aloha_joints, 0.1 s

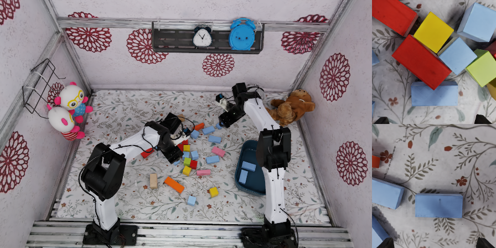R joints 10 136 121 -59 -12 -29, 514 -175 71, 24 25 -94, 67 -74 -3, 74. L joints -32 108 78 -47 5 19, 330 83 71, 16 -19 -97, -78 -62 -1, 75. Camera -146 18 981, 57 1 -82, 2 -100 1
[-0.553, 1.887, 1.362, -0.821, 0.088, 0.328, 0.84, 0.168, 2.382, 2.108, -1.024, -0.214, -0.513, 0.82]

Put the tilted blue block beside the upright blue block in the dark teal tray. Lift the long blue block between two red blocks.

[-0.553, 1.887, 1.362, -0.821, 0.088, 0.328, 0.85, 0.181, 2.414, 2.159, -1.020, -0.195, -0.499, 0.84]
